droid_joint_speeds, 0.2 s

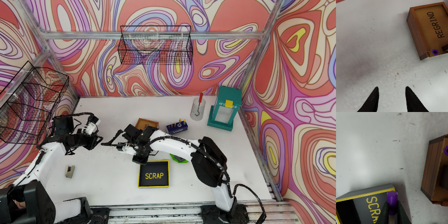R joints 57 115 94 -53 -4 -20, 231 78 95, 8 26 -96, 98 -21 3, 13. L joints 10 73 49 -32 26 34, 326 289 144, 57 -34 -75, -51 -86 0, 35. Camera -124 -49 874, 64 -2 -77, -3 -100 0

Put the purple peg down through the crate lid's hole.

[0.03, 0.42, 0.55, -0.18, -0.12, -0.39, 1.00, 0.00, 0.00, 0.00, 0.00, 0.00, 0.00, 0.61]
